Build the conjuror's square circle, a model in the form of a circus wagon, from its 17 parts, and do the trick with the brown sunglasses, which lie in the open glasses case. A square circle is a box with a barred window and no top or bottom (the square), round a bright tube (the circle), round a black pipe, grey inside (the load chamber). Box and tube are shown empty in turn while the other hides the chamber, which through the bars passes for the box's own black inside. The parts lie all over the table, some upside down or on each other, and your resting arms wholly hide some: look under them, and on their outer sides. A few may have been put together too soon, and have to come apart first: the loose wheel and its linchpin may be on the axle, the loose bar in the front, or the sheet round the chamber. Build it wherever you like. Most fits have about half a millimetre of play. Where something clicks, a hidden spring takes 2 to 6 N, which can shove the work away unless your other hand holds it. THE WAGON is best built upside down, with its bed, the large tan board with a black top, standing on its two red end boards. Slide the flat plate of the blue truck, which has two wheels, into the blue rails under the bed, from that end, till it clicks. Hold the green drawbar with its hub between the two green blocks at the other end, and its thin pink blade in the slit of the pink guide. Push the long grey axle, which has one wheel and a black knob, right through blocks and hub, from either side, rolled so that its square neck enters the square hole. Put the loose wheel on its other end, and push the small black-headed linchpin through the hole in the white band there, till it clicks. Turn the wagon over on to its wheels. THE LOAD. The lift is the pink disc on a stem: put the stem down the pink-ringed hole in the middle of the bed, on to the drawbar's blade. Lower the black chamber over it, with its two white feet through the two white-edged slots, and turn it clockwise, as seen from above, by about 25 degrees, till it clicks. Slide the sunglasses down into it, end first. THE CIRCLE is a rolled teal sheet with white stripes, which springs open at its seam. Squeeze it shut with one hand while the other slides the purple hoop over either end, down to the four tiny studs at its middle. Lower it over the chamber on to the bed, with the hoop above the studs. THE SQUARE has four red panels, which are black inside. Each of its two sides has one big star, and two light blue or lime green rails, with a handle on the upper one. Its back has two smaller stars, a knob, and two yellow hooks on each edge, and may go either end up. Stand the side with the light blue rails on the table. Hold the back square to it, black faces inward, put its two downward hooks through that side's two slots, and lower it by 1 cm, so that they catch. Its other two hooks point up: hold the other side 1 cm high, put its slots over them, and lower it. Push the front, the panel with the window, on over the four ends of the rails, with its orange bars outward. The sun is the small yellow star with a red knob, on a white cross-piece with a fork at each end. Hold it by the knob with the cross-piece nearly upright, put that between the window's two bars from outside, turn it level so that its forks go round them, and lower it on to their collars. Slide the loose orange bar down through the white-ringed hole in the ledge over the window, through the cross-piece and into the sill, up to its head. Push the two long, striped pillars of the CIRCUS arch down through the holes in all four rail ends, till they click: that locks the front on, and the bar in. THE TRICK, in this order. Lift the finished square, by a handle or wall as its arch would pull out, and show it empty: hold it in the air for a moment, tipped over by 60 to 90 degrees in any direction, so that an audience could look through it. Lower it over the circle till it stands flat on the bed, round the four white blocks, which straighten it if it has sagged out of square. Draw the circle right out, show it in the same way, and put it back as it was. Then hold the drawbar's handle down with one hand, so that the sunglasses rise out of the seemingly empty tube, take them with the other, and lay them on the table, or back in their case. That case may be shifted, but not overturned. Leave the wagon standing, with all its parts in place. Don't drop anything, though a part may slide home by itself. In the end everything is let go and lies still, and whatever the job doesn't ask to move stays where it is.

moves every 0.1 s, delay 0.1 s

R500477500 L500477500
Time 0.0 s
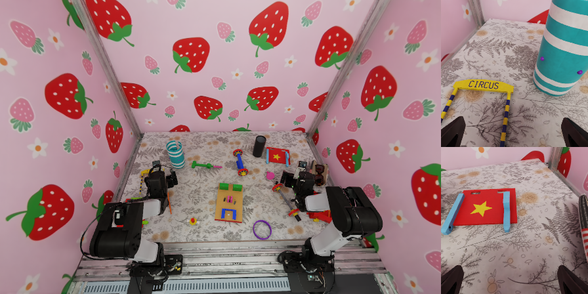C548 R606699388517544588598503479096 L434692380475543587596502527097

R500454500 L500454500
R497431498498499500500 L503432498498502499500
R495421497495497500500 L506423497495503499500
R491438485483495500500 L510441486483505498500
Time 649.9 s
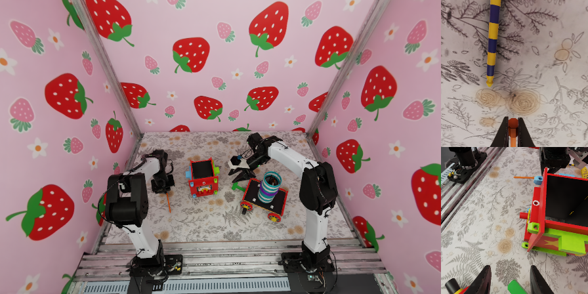C548 R519674362425560471463499593041 L441706362499600500594501533010

L500496502
hold
hold
hold
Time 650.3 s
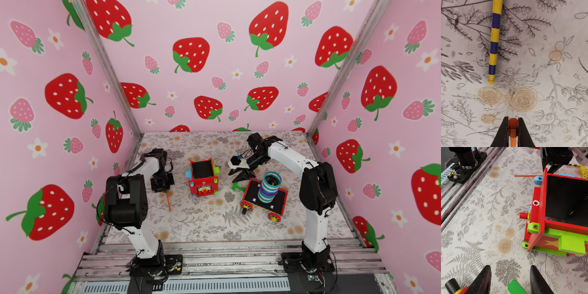C548 R519674362425560471463499593041 L441704363499600501594501533010

hold
L508483500507501502492
L517466501515501504492
L523451501521502505492
L524448500523501506492
L521453499521499506492
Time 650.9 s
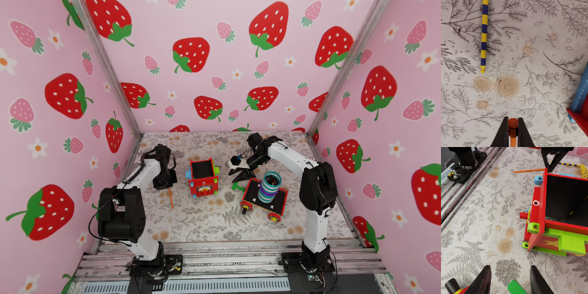C548 R519674362425560471463499593041 L448689363496597522596498529010

L519458498519498506492
L518459498519497507492
L517457499520497507492
L517455501522496507492
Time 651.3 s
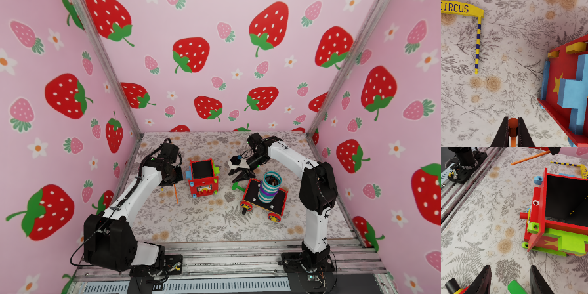C548 R519674362425560471463499593041 L457674362492590542597497525010

L517454504523496507492
L517456507525496507492
L517460509526495506492
L516466510527495506492
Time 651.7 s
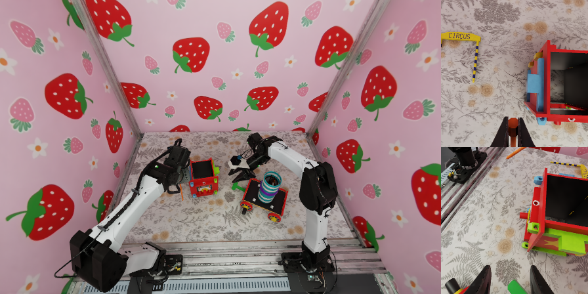C548 R519674362425560471463499593041 L464663360488580558598498522010

L516471511528495505492
L517479511528495505492
L517483511528495505492
L519485511529495505492
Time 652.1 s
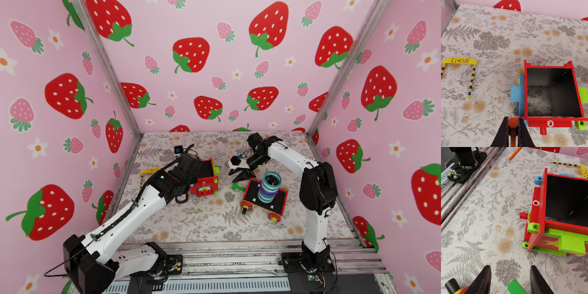C548 R519674362425560471463499593041 L471656360486564576598500519010

L519484511530495504492
L520484510531495503492
L519484510531496503492
L512484509525496501492
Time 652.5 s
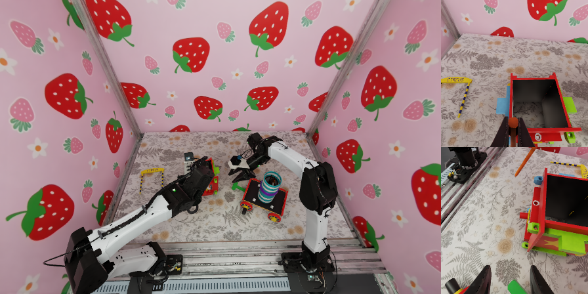C548 R519674362425560471463499593041 L480656360484540590599502517009

L511483508523496500492
L512482507522496500492
L514488504520497501492
L510492504515497501492
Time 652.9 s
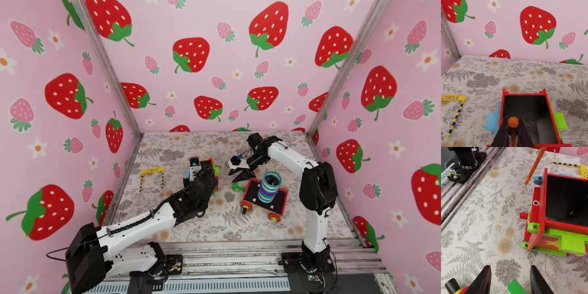C548 R519674362425560471463499593041 L484653361483522596598501517010

L507492503513497500492
L507491503513498499492
L508495501512498500492
L509498501512499501492
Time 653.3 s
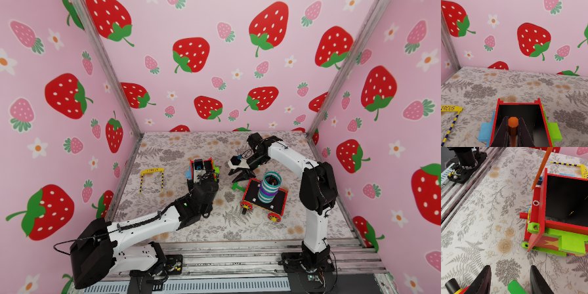C548 R519674362425560471463499593041 L487652362482512598598501518010

L509497501512499501492
L507495500510499500492
L503494500508499499492
L501494499505499498492
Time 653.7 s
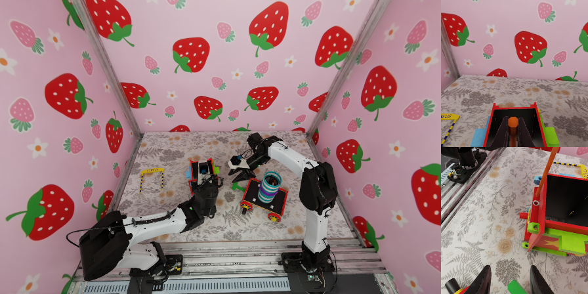C548 R519674362425560471463499593041 L489652362482504598598502518010

L499498499503499498492
L500502499
L500503499
L500503499
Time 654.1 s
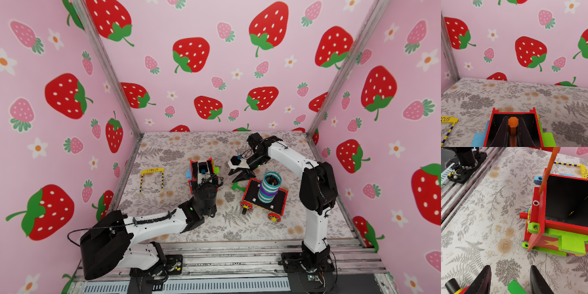C548 R519674362425560471463499593041 L489650362481502598598500519010

L500504499
L501504500
L501502500
hold
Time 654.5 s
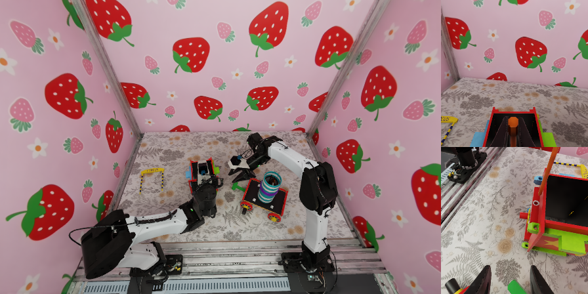C548 R519674362425560471463499593041 L489651362481501598598500519010

hold
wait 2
L500504500
L500507500
L500506500
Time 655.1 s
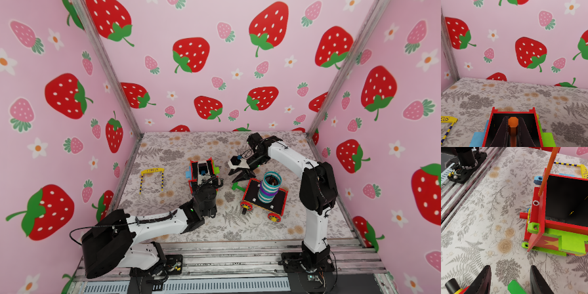C548 R519674362425560471463499593041 L489651362481501598598500519010

L500506499
L500506499501500500492
L500506499
L500504500
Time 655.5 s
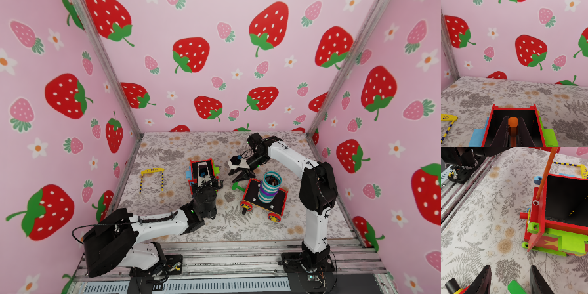C548 R519674362425560471463499593041 L489654362481501598598501519010

hold
L500497500
hold
hold
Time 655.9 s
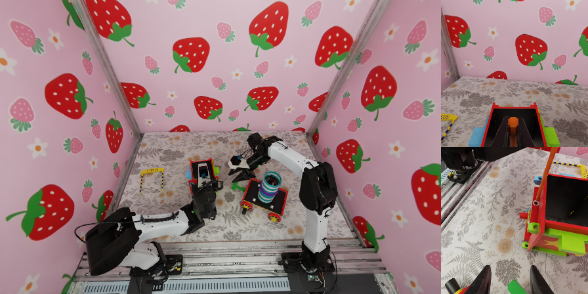C548 R519674362425560471463499593041 L489655362481501598598501519010

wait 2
L500502500
L500505500
L500508500
L501510500
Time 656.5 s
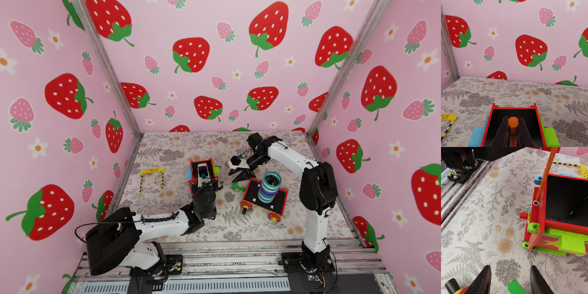C548 R519674362425560471463499593041 L489655362481500598598500519010

L501510500
L501508500
L500508500
L500508500
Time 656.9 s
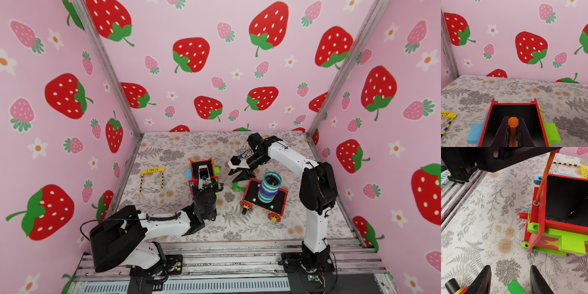C548 R519674362425560471463499593041 L489658362481501598598501519010

L500506500
L500503500
hold
hold
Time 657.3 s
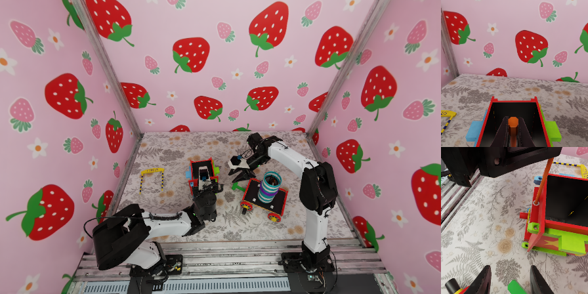C548 R519674362425560471463499593041 L489660362481501598598501519010

hold
hold
L500504500
L500507501
L500510501
